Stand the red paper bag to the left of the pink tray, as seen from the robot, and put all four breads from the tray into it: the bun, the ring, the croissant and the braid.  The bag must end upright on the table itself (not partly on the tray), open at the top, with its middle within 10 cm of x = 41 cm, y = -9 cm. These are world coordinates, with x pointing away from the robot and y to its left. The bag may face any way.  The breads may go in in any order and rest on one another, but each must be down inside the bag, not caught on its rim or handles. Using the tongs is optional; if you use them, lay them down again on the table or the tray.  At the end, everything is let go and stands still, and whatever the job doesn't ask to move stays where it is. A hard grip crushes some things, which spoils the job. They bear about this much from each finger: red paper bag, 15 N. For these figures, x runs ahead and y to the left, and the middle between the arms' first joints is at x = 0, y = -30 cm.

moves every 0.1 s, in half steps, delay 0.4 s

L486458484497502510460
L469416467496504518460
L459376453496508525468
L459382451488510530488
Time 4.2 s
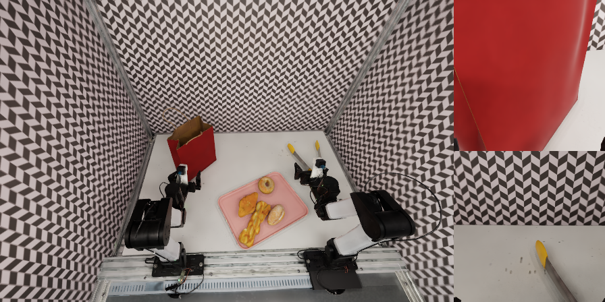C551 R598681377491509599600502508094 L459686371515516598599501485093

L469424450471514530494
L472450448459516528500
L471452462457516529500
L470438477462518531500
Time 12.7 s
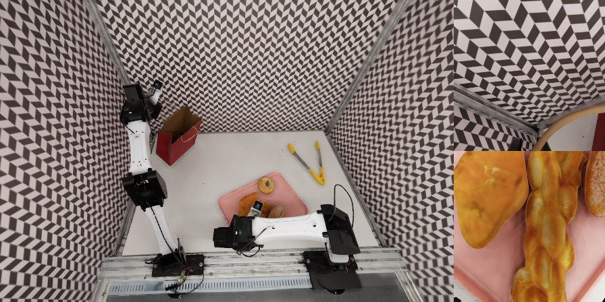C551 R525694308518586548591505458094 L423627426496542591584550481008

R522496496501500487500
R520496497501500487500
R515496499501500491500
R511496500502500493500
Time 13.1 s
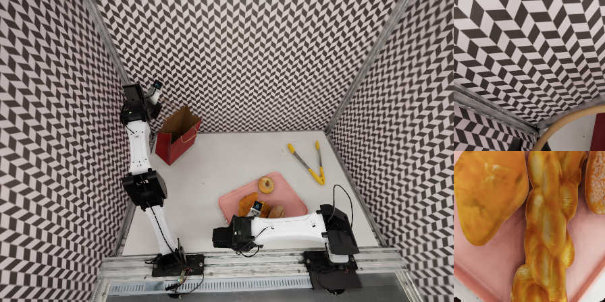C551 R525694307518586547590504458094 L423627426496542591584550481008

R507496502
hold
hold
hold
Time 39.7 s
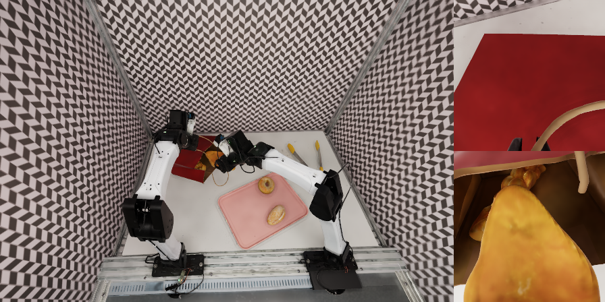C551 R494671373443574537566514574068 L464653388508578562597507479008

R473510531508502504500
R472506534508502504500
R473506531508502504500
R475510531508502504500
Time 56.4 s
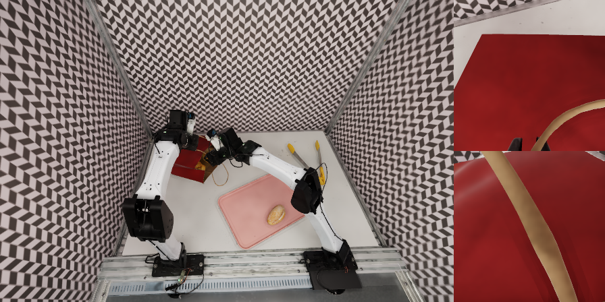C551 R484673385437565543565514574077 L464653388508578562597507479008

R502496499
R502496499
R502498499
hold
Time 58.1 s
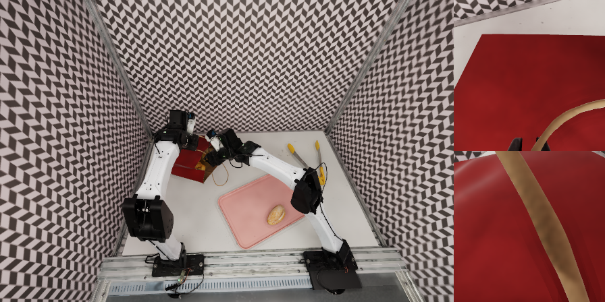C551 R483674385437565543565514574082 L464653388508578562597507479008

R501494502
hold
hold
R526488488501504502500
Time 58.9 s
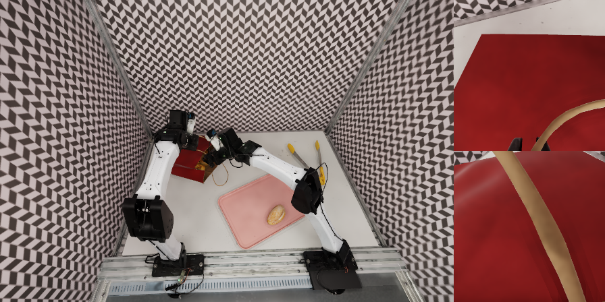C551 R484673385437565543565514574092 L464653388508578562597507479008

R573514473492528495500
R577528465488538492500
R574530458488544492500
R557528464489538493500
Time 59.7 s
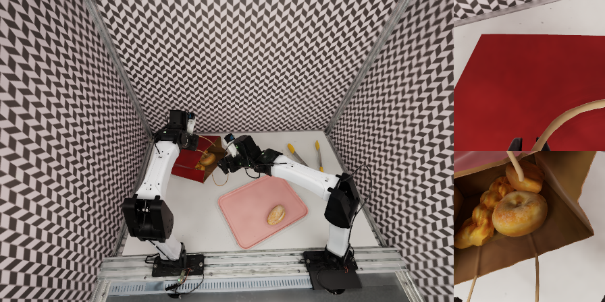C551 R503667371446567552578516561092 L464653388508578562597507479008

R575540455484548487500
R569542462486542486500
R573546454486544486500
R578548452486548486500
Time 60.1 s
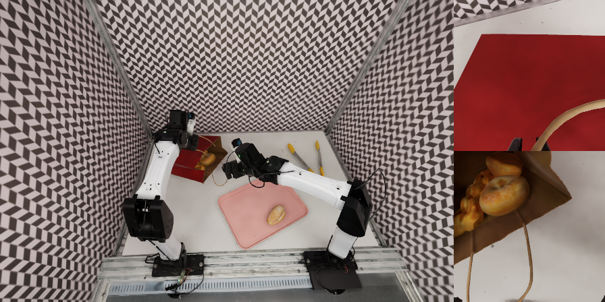C551 R510666364457569559588518544092 L464653388508578562597507479008

R571550457486540486500
R574550453486542484500
R579554449486546484500
R573554454487542483500
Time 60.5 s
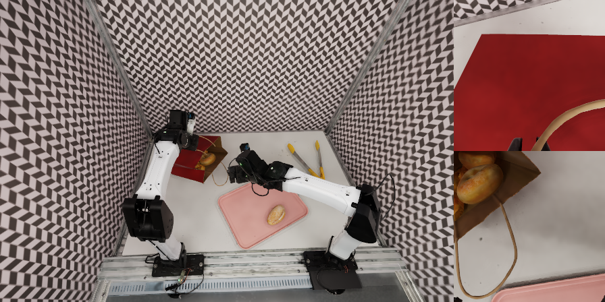C551 R518668357469572562595519526092 L464653388508578562597507479008

R579558447487544481492
R582558446487546481492
R578554452489542481495
R581554447489544481500
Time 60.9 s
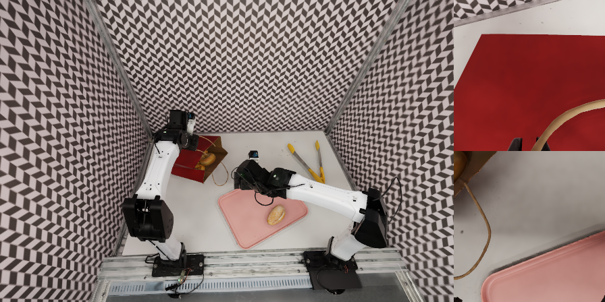C551 R524671349481576562598519508092 L464653388508578562597507479008

R585552443489548481500
R580548451490540480500
R585548447490542478500
R590548443490546478500
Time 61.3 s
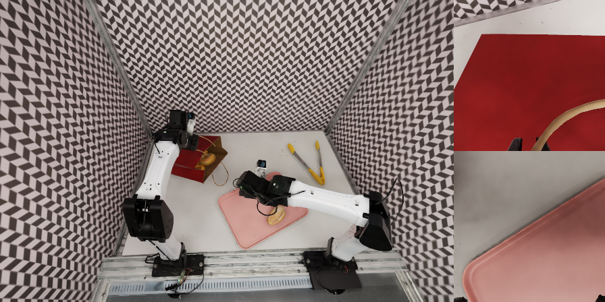C551 R531676342493580560598517489085 L464653388508578562597507479008

R578542452492540477500
R580542451491538476500
R577540454491534476500
R579542454490532474500
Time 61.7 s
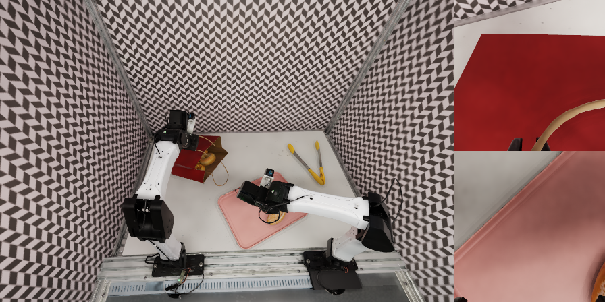C551 R537680335502583556595516472085 L464653388508578562597507479008

R568536464493522475500
R563532468491520476500
R559530470491516476500
R558528468491514476500
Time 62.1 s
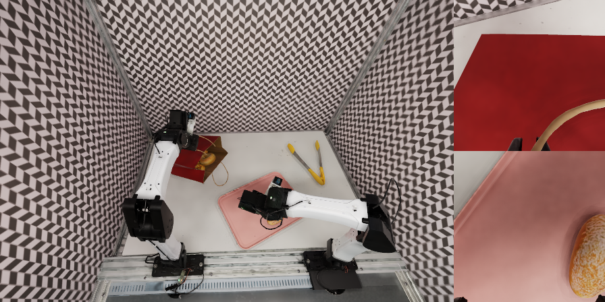C551 R543684327514585551588513454085 L464653388508578562597507479008

R557528468491512476500
R555526471491510476500
R554522474491510476500
R552522474493510475500
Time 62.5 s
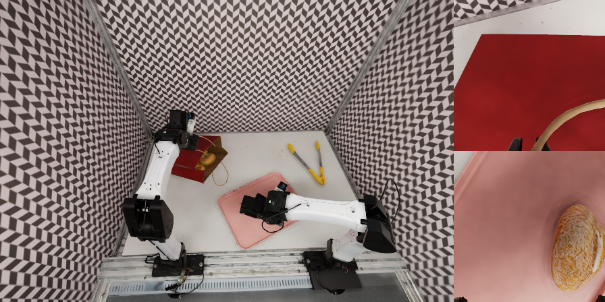C551 R546686325518585549584512448085 L464653388508578562597507479008

R552520474493508475500
R552520479493506475500
R549516484493504475500
R546514485493504475500
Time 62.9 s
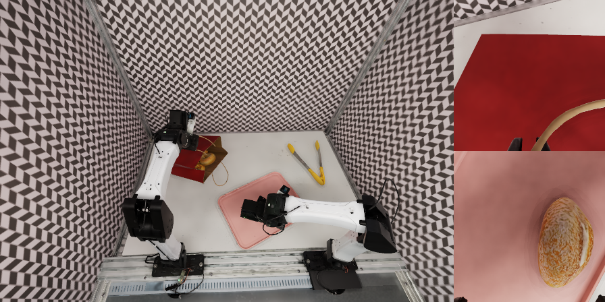C551 R549688322521586546582511443085 L464653388508578562597507479008

R545512488493502475500
R543512488493502475500
R543510488493500475500
R539510490494500477500
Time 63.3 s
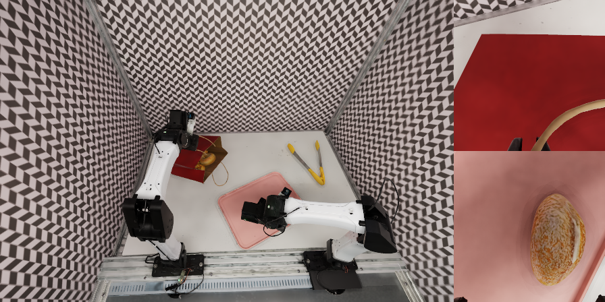C551 R550689320522586545580510441085 L464653388508578562597507479008

R531510493495500481500
R522508496497500486500
R512506498499500492500
R504504500
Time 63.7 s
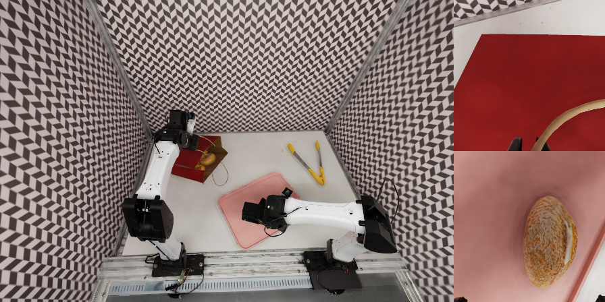C551 R552689320526586544580506441085 L464653388508578562597507479008

hold
hold
hold
hold
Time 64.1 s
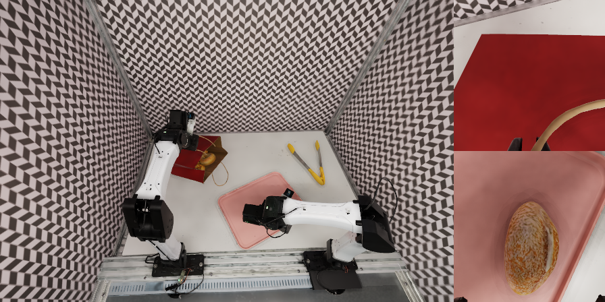C551 R555690319531585542580500441085 L464653388508578562597507479008

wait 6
R501522521510502498500
R507546536518504498500
R508560546524506495500
R508566544520506497500
R506566538517504500500
R502562529511504502500
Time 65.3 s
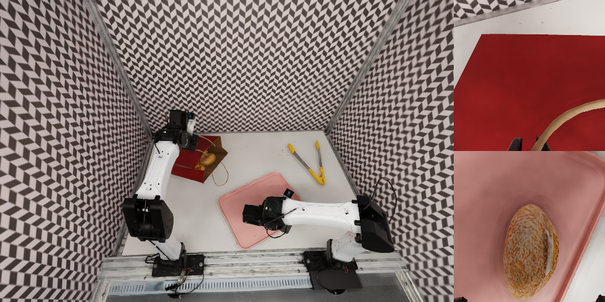C551 R557693320534583545581499441085 L464653388508578562597507479008

R499556522508502504500
R497546516505502502500
R502542512503500501500
R502526510
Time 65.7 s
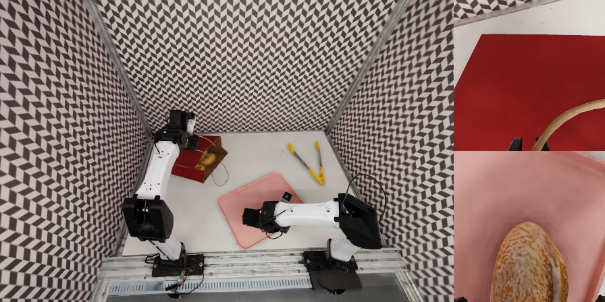C551 R561705324540577549579498439085 L464653388508578562597507479008

R499514509
R495502508501500504495
R496500506501498502495
R498500505500498500493
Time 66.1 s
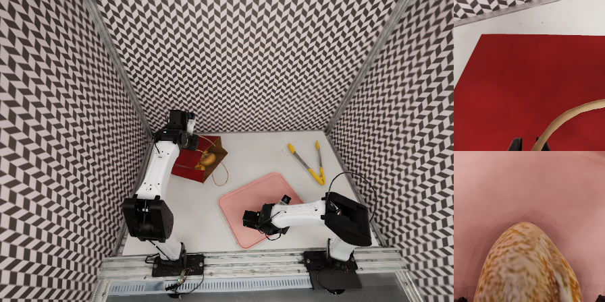C551 R562711325541576550578498438085 L464653388508578562597507479008

R500500504500500500493
R500498504500500500493
R499498503500500500493
R499498503500500500493
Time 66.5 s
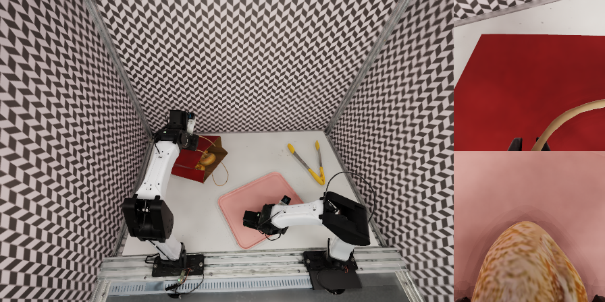C551 R561713325540577550578500438079 L464653388508578562597507479008

R498500501500500500493
R498500501500500500493
R498500501500500500493
R498500501500500500493
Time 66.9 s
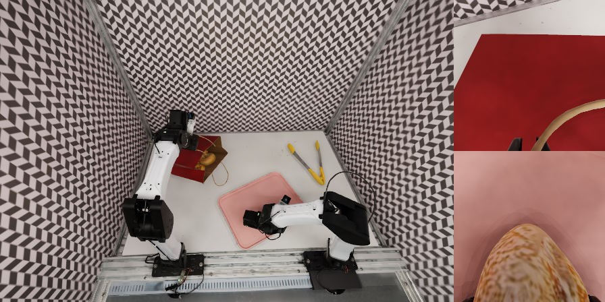C551 R562712326540577550578500438069 L464653388508578562597507479008

R498498501500500500493
R498500501500500500493
R498500501500500500493
R498498501500500500493
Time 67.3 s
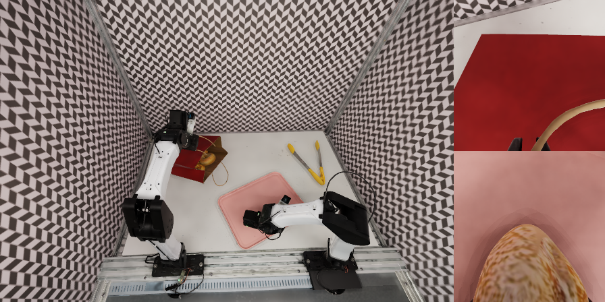C551 R562712326540577550578500438061 L464653388508578562597507479008

R498498501500500500493
R498498501500500500495
R500500500500500500495
R511468496498500494506
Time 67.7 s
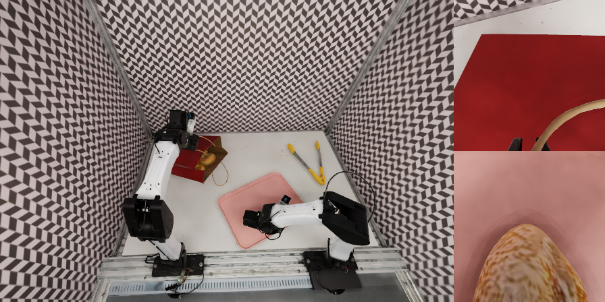C551 R562713326540576550578499438054 L464653388508578562597507479008

R521436492496500489500
R511396496499500496500
R500366500501500504500
R502394499
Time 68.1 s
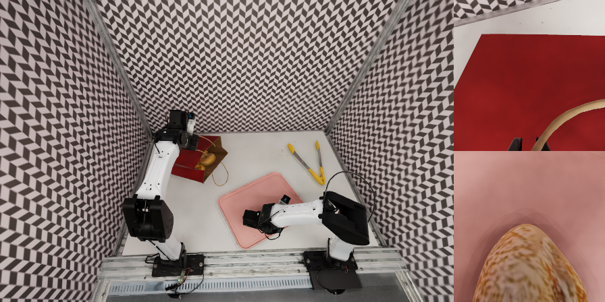C551 R561712326540577550578500438053 L464653388508578562597507479008

R512438493
R526482488497500491500
R522494490495500493500
R514494493
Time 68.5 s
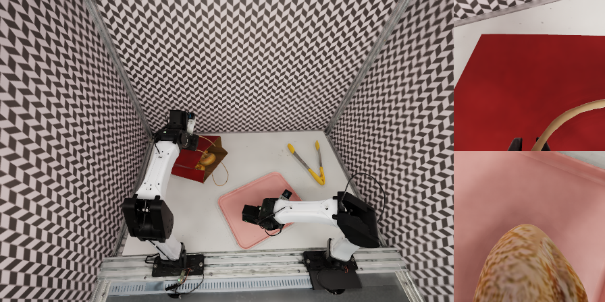C551 R558696328537577552578504438054 L464653388508578562597507479008

R512496493
R511496494
R509496495
R505496496
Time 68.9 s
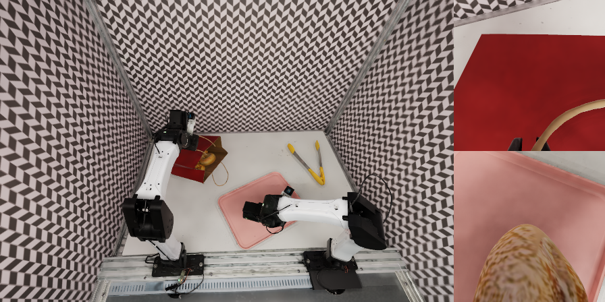C551 R560694327539577551578501438054 L464653388508578562597507478008

hold
hold
hold
hold
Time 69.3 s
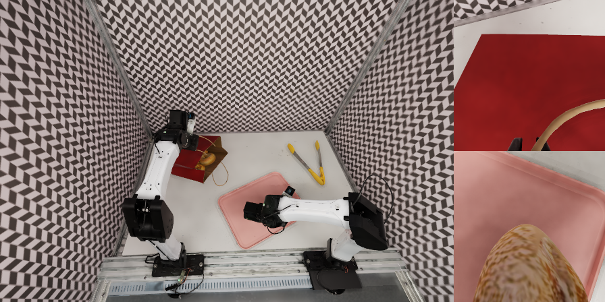C551 R561694326540576550578500438054 L464653388508578562597507478008

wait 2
R476494515501484502500
R452484533503466503500
R430474547507454506500
R417466558510448511500
R408458564516446513500
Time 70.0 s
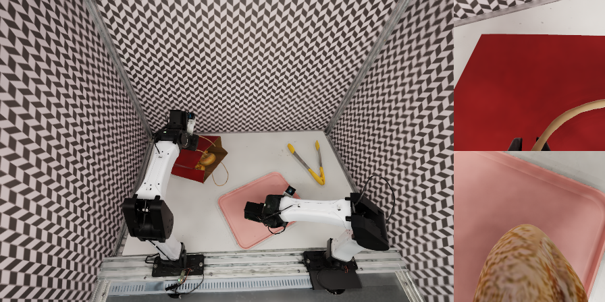C551 R561693326540577550579499439053 L464653388508578562597507478008

R407454566516444513500
R405452567518444515500
R403450568518444515500
R402450564516442515500
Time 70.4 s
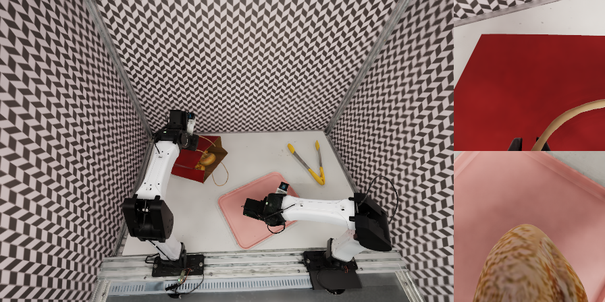C551 R554692331527578556591499458053 L464653388508578562597507478008

R401452560514442516500
R397452557515442518500
R397450555514442520500
R395446556514440520500
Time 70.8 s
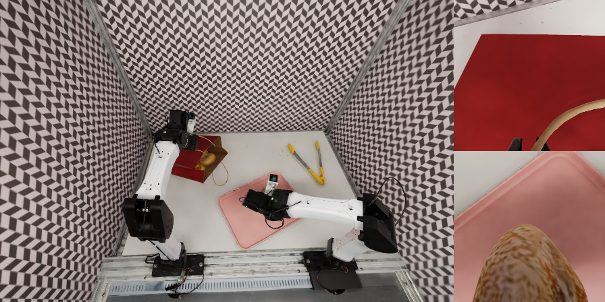C551 R546689338512577563598501480053 L464653388508578562597507478008

R395442556515440522500
R390436555515440524500
R386434555516438526500
R384436556515438524500
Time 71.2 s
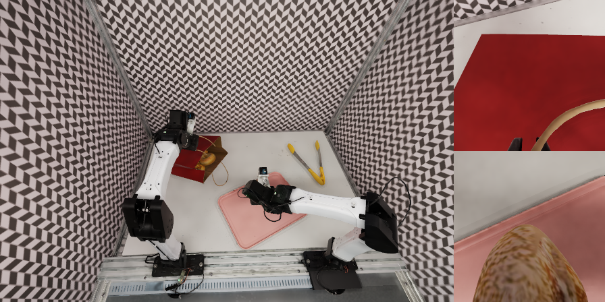C551 R537686345494577564600503506053 L464653388508578562597507478008

R384444556515438522500
R383450554514436520500
R384448549515434522500
R385446551515436522500
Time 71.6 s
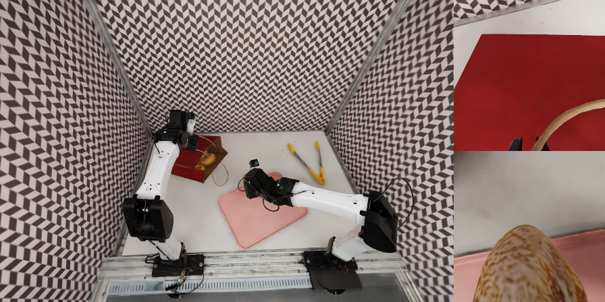C551 R527680352471574560593508535053 L464653388508578562597507478008

R387446552512438521500
R388454561511454519500
R393466563510466515500
R415480546507478512500
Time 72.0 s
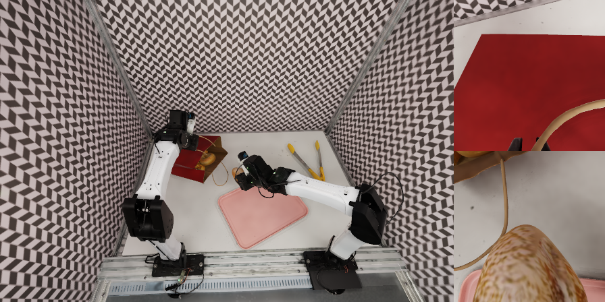C551 R517678358456573551582511556053 L464653388508578562597507478008

R419490547503486509500
R423492552503490509500
R431488549504494511500
R438490546506494511500
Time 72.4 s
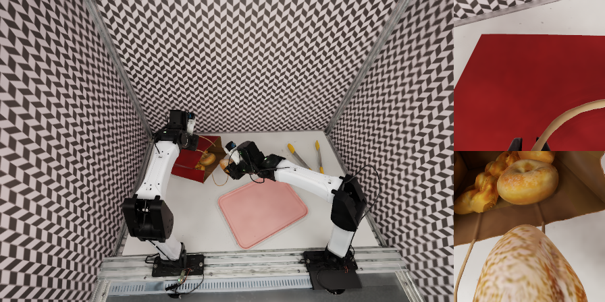C551 R504674368443570544570512571053 L464653388508578562597507478008

R445490542503496509500
R441484543507496512500
R447488537507496512500
R455492529504496511500
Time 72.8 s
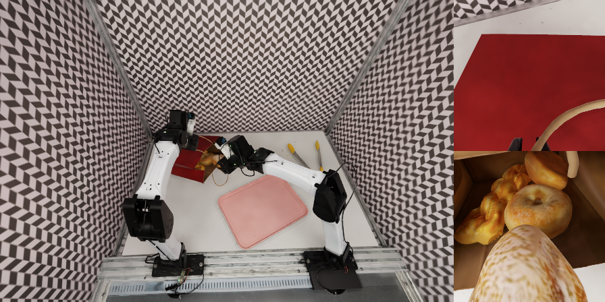C551 R495674374442570542567513573053 L464653388508578562597507478008

R457490529504496511500
R459488528507496512500
R461488527507496512500
R462490525507496512500
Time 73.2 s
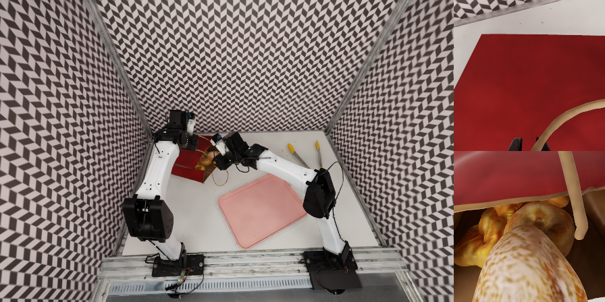C551 R490674379441569542567513573053 L464653388508578562597507478008

R459490528507496512500
R462490525507496512500
R465492521506496511500
R472492517506496511500
